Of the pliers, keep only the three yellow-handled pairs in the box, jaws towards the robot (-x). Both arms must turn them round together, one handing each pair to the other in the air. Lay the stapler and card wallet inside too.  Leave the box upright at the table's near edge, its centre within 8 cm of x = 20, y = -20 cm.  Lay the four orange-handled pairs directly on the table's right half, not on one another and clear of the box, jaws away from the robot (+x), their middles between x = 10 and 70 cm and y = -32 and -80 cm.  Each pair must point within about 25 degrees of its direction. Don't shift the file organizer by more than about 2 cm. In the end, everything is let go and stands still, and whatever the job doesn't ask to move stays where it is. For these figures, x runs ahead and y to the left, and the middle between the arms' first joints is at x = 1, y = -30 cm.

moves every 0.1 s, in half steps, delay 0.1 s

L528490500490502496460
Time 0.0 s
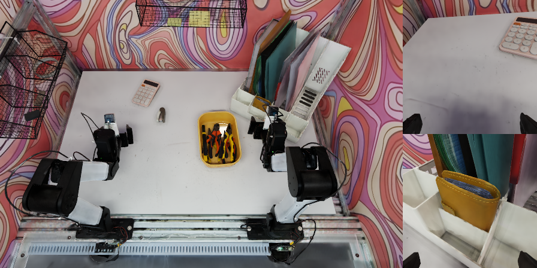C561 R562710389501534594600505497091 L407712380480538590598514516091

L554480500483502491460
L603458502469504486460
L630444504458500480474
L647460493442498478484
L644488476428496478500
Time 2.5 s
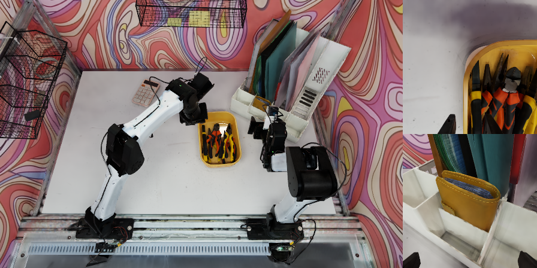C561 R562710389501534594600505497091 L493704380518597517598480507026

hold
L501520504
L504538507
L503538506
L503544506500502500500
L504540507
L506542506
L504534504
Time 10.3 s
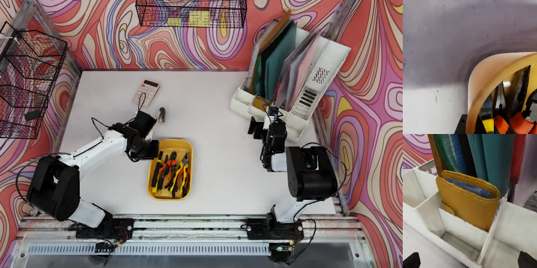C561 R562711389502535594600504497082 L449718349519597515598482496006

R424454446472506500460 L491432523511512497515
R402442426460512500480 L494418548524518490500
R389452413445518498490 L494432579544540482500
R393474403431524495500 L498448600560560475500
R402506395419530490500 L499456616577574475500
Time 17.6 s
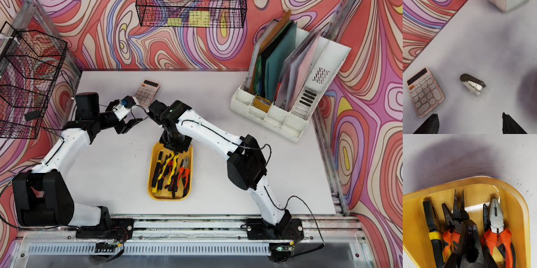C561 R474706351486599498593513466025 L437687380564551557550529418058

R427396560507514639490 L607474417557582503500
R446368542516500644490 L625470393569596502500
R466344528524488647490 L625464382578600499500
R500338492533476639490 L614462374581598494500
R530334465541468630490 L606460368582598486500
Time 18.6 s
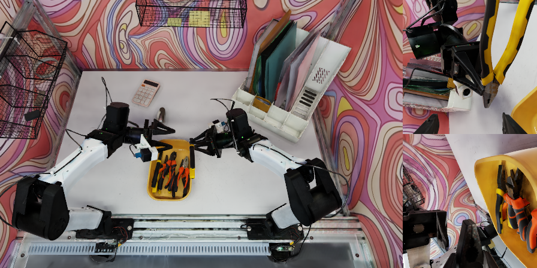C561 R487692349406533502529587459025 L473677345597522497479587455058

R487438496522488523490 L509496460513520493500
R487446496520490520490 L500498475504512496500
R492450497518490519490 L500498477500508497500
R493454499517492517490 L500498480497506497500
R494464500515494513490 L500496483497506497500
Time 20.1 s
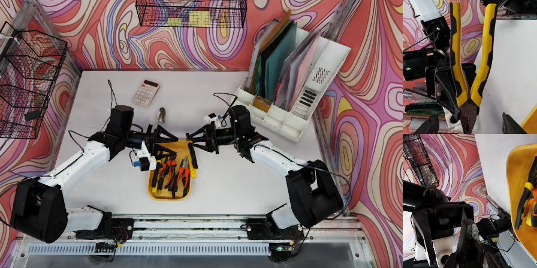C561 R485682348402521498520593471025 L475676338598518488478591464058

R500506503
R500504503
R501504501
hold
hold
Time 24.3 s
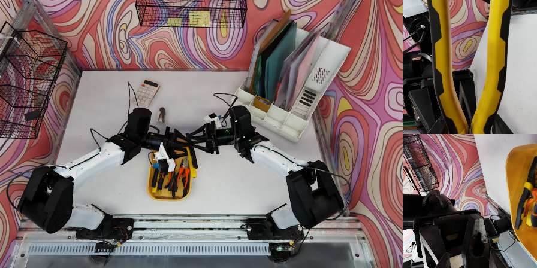C561 R485682348402521499520593470036 L488681338597522487475591467040

R586492508499502493500 L432492533473474510490
R605494509497502489500 L420492553457454517490
R572536530482512459500 L418494562442438521490
R532576547468522433500 L415498570432428525490
R511618548457526408500 L405502571428418524490
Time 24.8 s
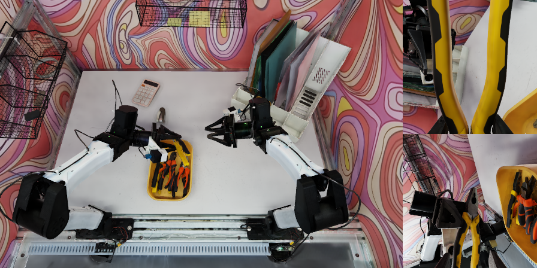C561 R501679355404528507525592468036 L476683347595531504478577441040

R518652547451532388500 L396504569426414522490
R508656514461522375500 L388506554426410519490
R497642486473508367500 L384506544425406518490
R469616449490486367500 L387504527428404515490
R457598430501472367500 L390504513428402515490
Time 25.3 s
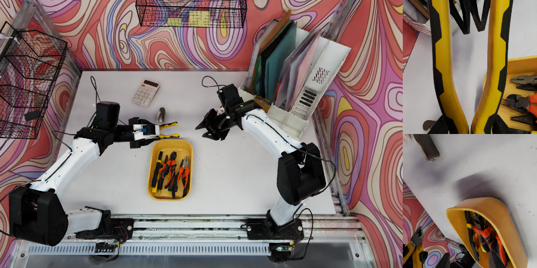C561 R493697363439579507568557453036 L457686358578554533512539408040

R462576416514464374500 L397504495432402514490
R477560416523460379500 L398502482433400515490
R506544432523468396500 L396498468439394515490
R524532454523474410500 L393494460443390517490
R547526479513488434500 L389490453452390519490
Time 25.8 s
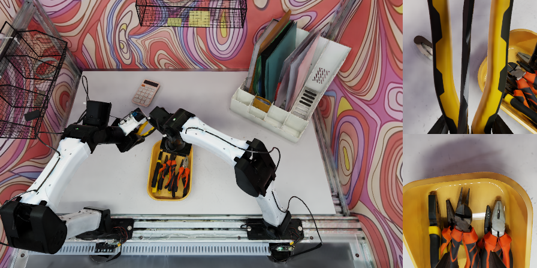C561 R473705348487599508597514481036 L442690357551576540557505418040

R559520498507498451500 L387486448457390522490
R558516505504504465500 L401484454467406521490
R547514505503504472500 L415484460474422520490
R537514503502504476500 L441484474486448514490
R534514503500504477500 L459484487496468510490
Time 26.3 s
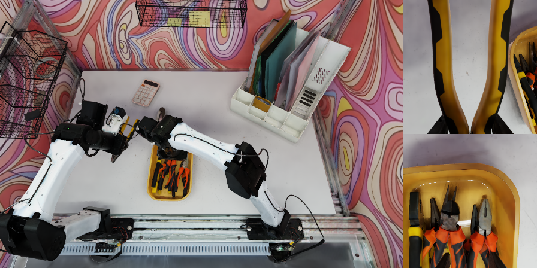C561 R475706345506599515599496487036 L425690349516592535594496467040

R528514500499502482500 L473484496501482507490
R520512500499502487500 L479482501504490507490
R513506499499500493500 L480482503507494507490
R507502499 L482480504507496507490
L483482506507496507490
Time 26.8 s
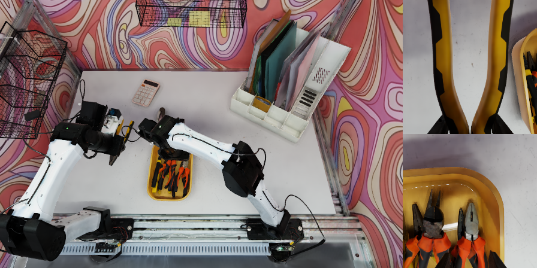C561 R479707345515598515598487486036 L422690347512594533597496476040

L490486504504498504490
L494494503
hold
hold
hold
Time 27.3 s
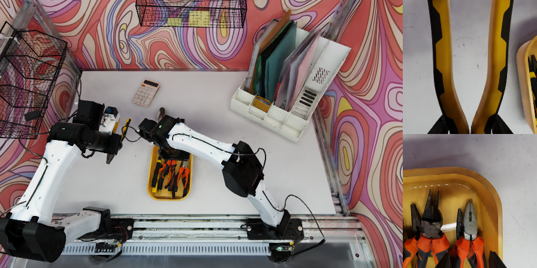C561 R479707345515598515598487486036 L421688347509593535597499477040

hold
R503530500499500501492
R506554500499500501492
R508564500499500501495
R499550504501500507500
R487530507503498511500
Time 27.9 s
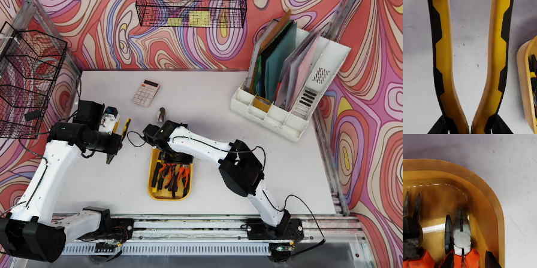C561 R482715344519597513597482486029 L421688347509593535597499477040

R487524507504498510500
R490518504503498509500
R491516503501498507500
R494512503500498506500
R496512501
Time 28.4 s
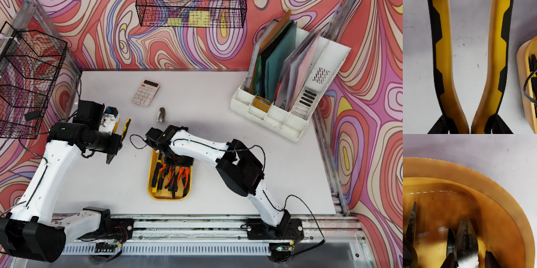C561 R482722345517598514598485486029 L421688347509593535597499477040

R497514500
R499518499
R500516497
R501512496
R501508496
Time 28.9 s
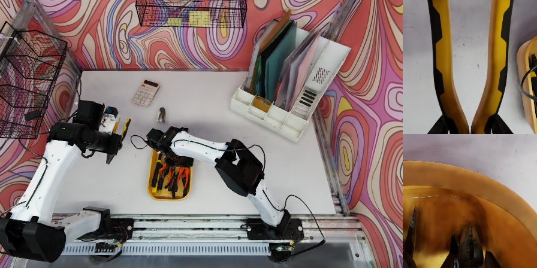C561 R481725346515598515598487486029 L421688347509593535597499477040

R501506496
R501506496
R501506496
R501506496
R501506496
R501504496
R501504496499502501472
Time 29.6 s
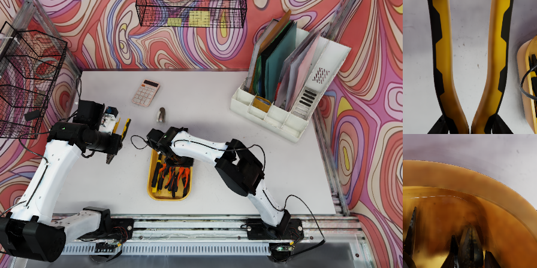C561 R481725346515598515598487487028 L421688347509593535597499477040

R501504496499502501472
R501504496499502501478
R501504496499500501478
R501502496499500501478
R507476490496502496490
R513450485493502493490
R507406487493500493490
R500368492494500494490
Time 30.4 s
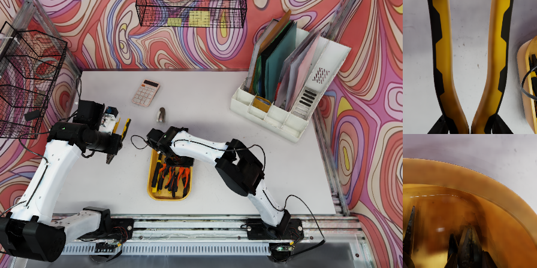C561 R481723345516598514598486486023 L421688347509593535597499477040

R491346503506496506490
R491346508514492511490
R551394515520484503490
R602420526530476499490
R643446531537474500490
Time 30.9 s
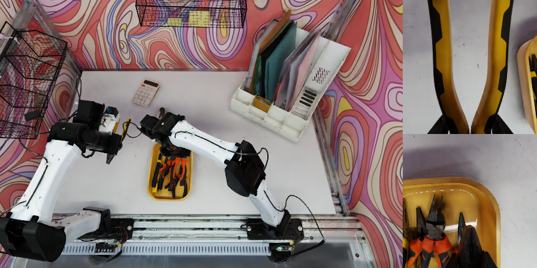C561 R482705347514597518599488489023 L421688347509593535597499477040

R648458545545474506490
R596498546542478512490
R548536543537482514490
R503566537527488513490
R483578528520492511490
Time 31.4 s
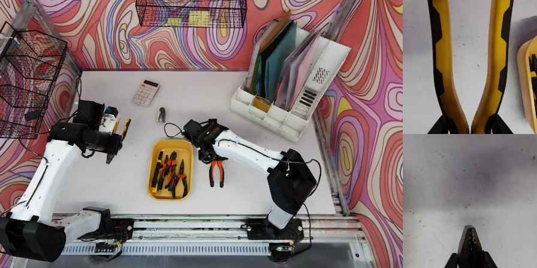C561 R512711348516594529599484497023 L421688347509593535597499477040

R473550530518496513490
R472534528515496510490
R479520524513498507490
R484512518511498506490
R487502515510498504490
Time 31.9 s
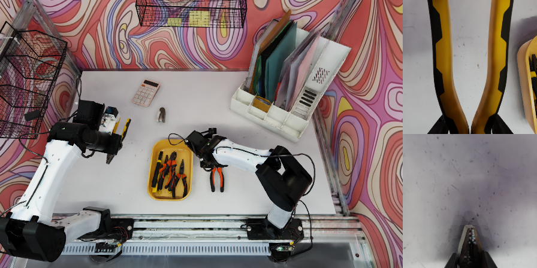C561 R512724348514594531599485498023 L421688347509593535597499477040

R487494515510498504490
R487488515510498504490
R487488515510498504490
R487488515510498504490
R487488515510498504490
R487488515510498504490
R489488517510498504490
R489488517510500504490
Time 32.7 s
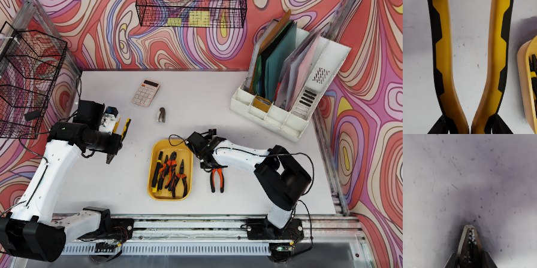C561 R512726348514594531599486499023 L421688348509593535597499477040

R490488515508500503490
R494492506
R503494494
R503496492
R503496492
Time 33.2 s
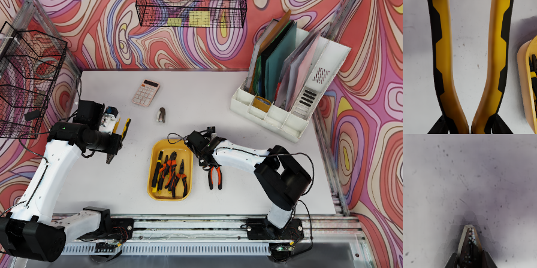C561 R510725351512592537599488498023 L421688348509593535597499477040

R501496493
R499496496
R496494499
R494496500
R497498500
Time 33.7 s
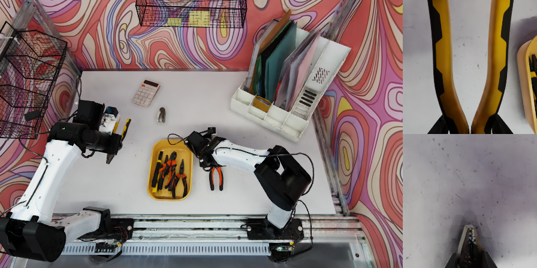C561 R511725350514593535599486499023 L421688348509593535597499477040

R497498500
hold
R499500499500500503518
R497500500500500503518
R497500500500500503516
hold
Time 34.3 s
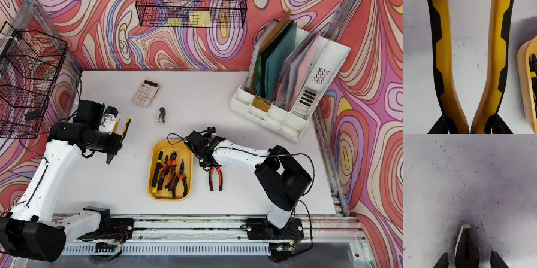C561 R510725350513592536599486499040 L421688348509593535597499477040

hold
hold
R499470499
R501440499
R489388500496504501500
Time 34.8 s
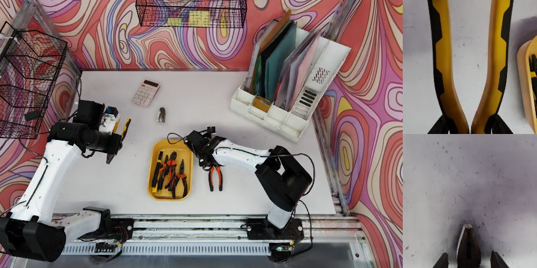C561 R510723350512593536599488499040 L421688348509593535597499477040

R477358497492506500500
R425392490475518497500
R384446474456530495500
R359522465448534493500
R360572455445534493500
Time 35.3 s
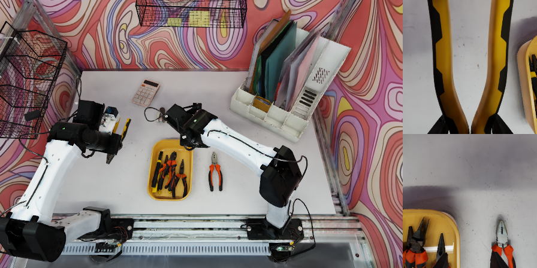C561 R493694356502593537600500494040 L421688348509593535597499477040

R401578454460528494500
R427562463477522500500
R473544470484516496500
R493534482489512494500
R507534490492508491500
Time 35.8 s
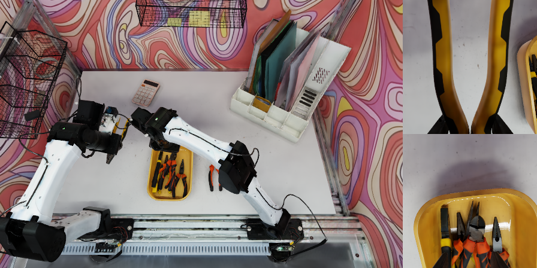C561 R467702352500598520599503483040 L421688348509593535597499477040

R513536493492506489500
R511536494492504489500
R511536494492504489500
R510532496493502490500
R507520499496502493500
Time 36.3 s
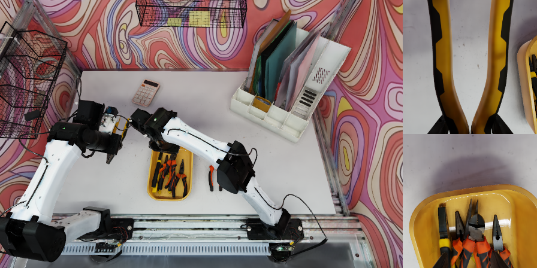C561 R467705351503598517598501480040 L421688348509593535597499477040

R506508500
hold
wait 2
R501522499497500494500
R504542496494500489500
R506554494490500484500
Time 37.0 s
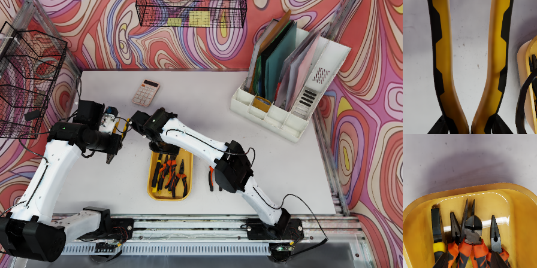C561 R468708351506599515598497479040 L421688348509593535597499477040

R507554496490500484500
R503530497496500490500
R504518499
R503512500
R503516500
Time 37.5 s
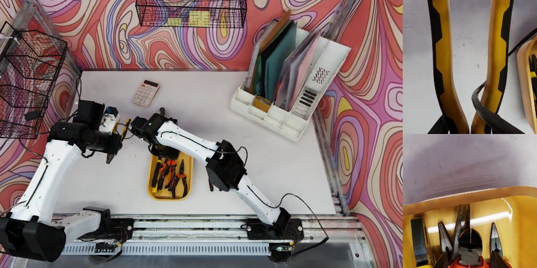C561 R469716350513599510597489480040 L421688348509593535597499477040

R504520499
R501516501
R500512503
R497508503
R500502503
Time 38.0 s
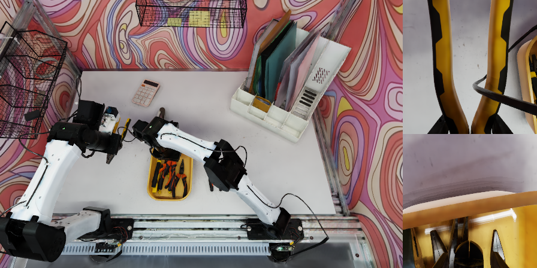C561 R470722349515598509597487480040 L421688348509593535597499477040

R497494503
R497490503
R499488501
R499488504
R499488501
R499488501
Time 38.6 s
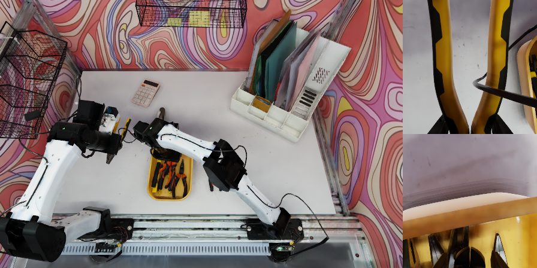C561 R470723349515598509597487480040 L421688348509593535597499477040

R499488501
R500488503
R500488503
R500488500
R501492501
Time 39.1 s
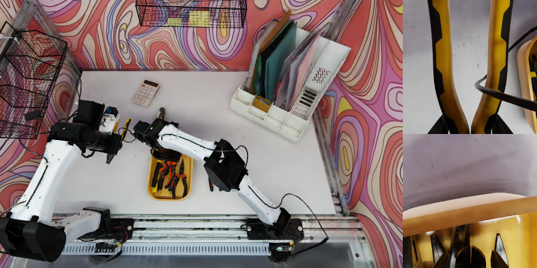C561 R469722350513599510597489479040 L421688348509593535597499477040

R501496501
hold
hold
hold
R501500499499500499460
R501500499499500499460
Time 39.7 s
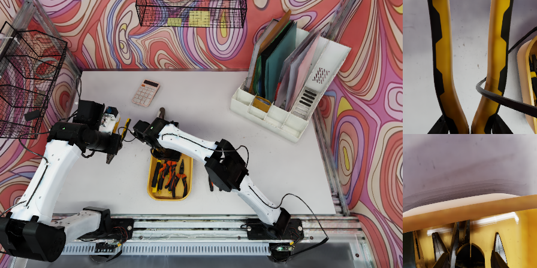C561 R469721350513598511597489479032 L421688348509593535597499477040

R501500499499500499478
R500500500499500499477
R500500500499500499477
R501472496
R503446494496500496490
R492408500504498507490
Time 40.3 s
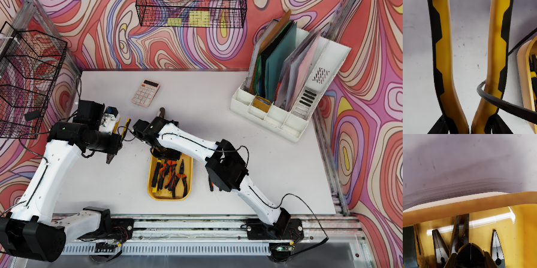C561 R470718350513598511597489479024 L421688348509593535597499477039

R483386503511498520490
R525408497506492514490
R564412493500484511490
R612438497491478508490
R639470504487476507490
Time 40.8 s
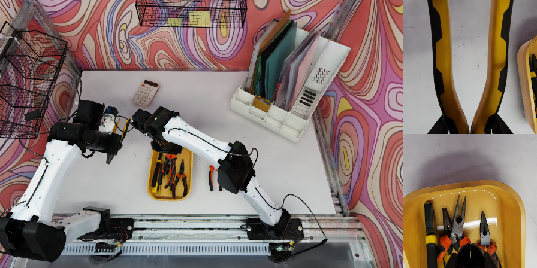C561 R473701349507599515598495483024 L421688348509593535597499477039

R655502510489474511490
R651518508491470517490
R643520505496468524490
R634514508501468530490
R613538515505472528490
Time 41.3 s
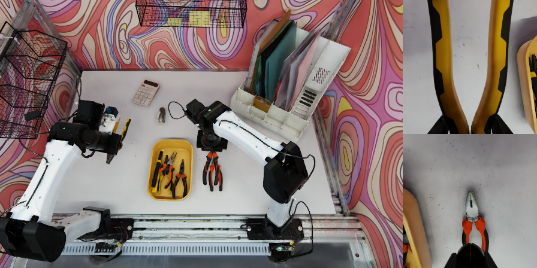C561 R508701349506600506599494490024 L421688348509593535597499477039

R593566518508476526490
R544600516506480520490
R506618514504486516490
R479598513506488514490
R477580514504492513490
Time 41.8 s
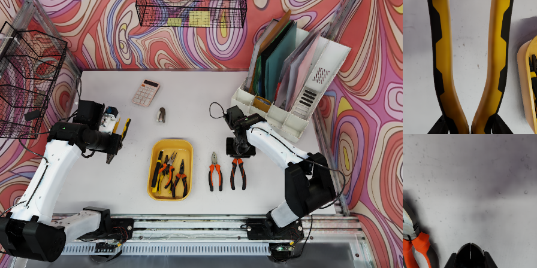C561 R531715348499600505600501496024 L421688348509593535597499477039

R480562511501494510490
R486554503499494507490
R487540498499496507490
R490530496497496506490
R489522497497496506490
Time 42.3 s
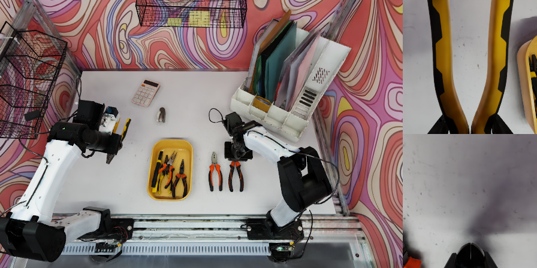C561 R530724349497600507600503497024 L421688348509593535597499477039

R489520497496496507490
R490520496496496507490
R490520496496496507490
R493518493496496504490
R496512496
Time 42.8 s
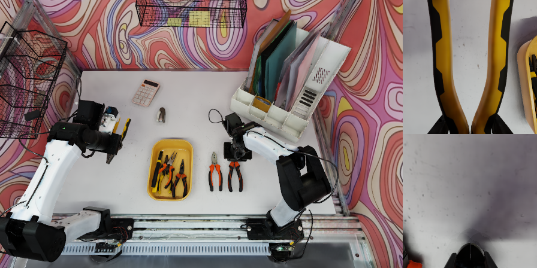C561 R529725349496600507600504498024 L421688348509593535597499477039

R497504497
hold
hold
hold
hold
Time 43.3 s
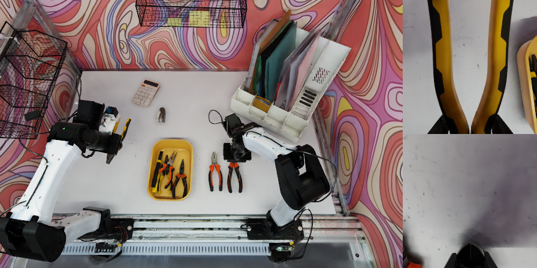C561 R529726348494600505600506499024 L421688348509593535597499477039

R501500499500502500516
R501500499500502500516
R501500501500502500515
hold
hold
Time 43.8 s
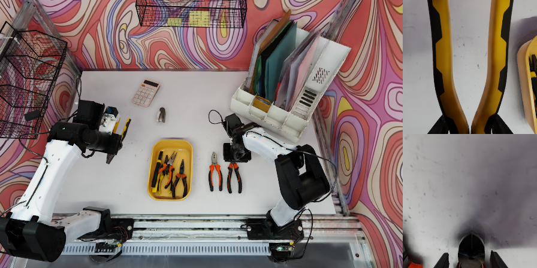C561 R529726348494600505600506499039 L421688348509593535597499477039

hold
R500472500
R500444500
R486394500
R469350503508502500500
R417364484514504497500
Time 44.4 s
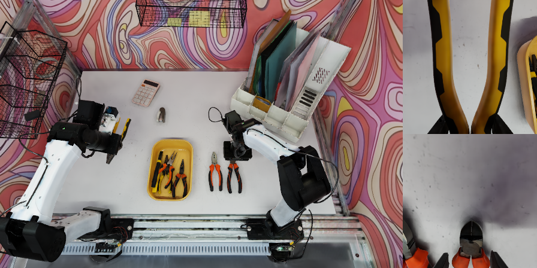C561 R528719349494600504600506499039 L421688348509593535597499477039

R376402457514506492500
R352452438511512486500
R348476445513520485500
R355500469514526486500
R359512485517526489500
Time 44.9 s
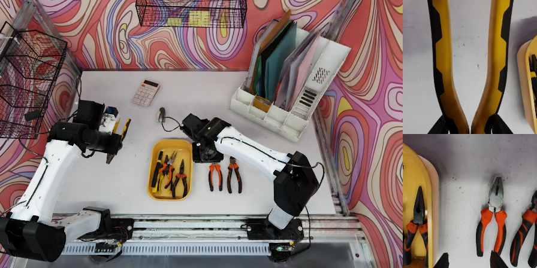C561 R497703339496599512600504504039 L421688348509593535597499477039

R388522501514524492500
R414528509513520493500
R459518512510516496500
R486504514509512497500
R498492513509508497500
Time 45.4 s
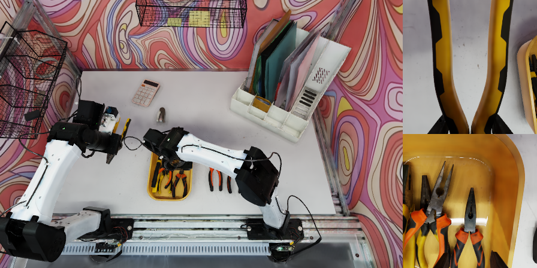C561 R477709337501599516600500497039 L421688348509593535597499477039

R497490511507504499500
R497490511507502499500
R496492510507502499500
R497494508507502499500
R499498504
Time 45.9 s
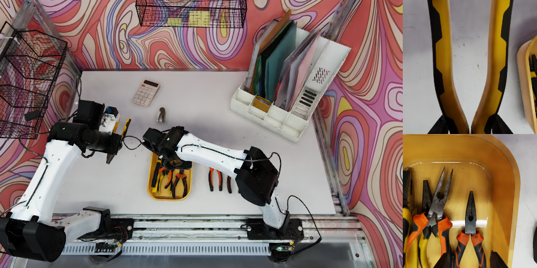C561 R477708338501598518600500494039 L421688348509593535597499477039

hold
hold
hold
hold
hold
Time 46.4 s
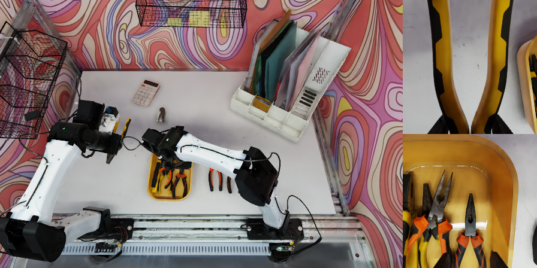C561 R477708339502598520600499493039 L421688348509593535597499477039

hold
R500530500499500501494
R500556500499500501494
R504574499499502499495
R501574499
R497550503
R494540503
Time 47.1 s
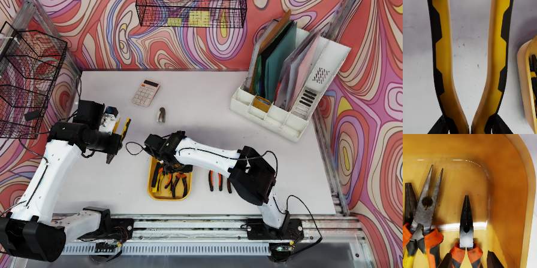C561 R478717338505598519600497493033 L421688348509593535597499477039

R497534503
R501538499
R504540499
R504536499
R504532499
